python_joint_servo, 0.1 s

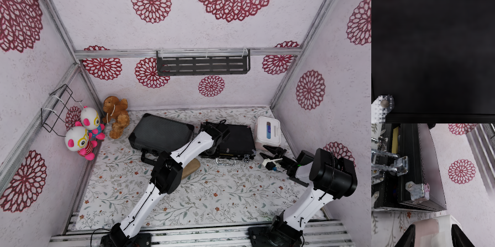R joints -35 112 35 43 -73 -100, 368 -365 80, 75 64 -16, 36 -18 92, 46. L joints -48 147 139 -75 -6 -39, 364 -68 55, 17 -1 -99, -15 -99 -2, 25. Camera -95 71 868, 65 -3 -76, -5 -100 0
right.servo_j([-0.613, 1.954, 0.616, 0.742, -1.270, -1.752])
right.gripper.move(0.046)
left.servo_j([-0.833, 2.573, 2.418, -1.307, -0.113, -0.679])
left.gripper.move(0.025)

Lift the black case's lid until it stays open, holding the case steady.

right.servo_j([-0.614, 2.005, 0.700, 0.613, -1.392, -1.928])
right.gripper.move(0.047)
left.servo_j([-0.825, 2.544, 2.409, -1.294, -0.117, -0.653])
left.gripper.move(0.020)
